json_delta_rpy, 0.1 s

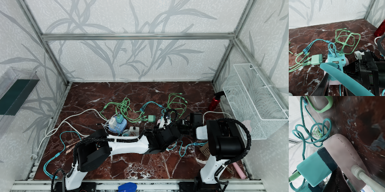R 322 -172 42, 36 83 -44, -59 -17 -79, 1. L 302 -148 116, 85 -22 -48, -26 -97 -2, 26. Camera -130 -42 889, 64 1 -77, 0 -100 -1

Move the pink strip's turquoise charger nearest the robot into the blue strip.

{"right": {"grip": 0.02}, "left": {"position": {"x": -0.9, "y": -0.7, "z": -0.6}, "grip": 0.00}}
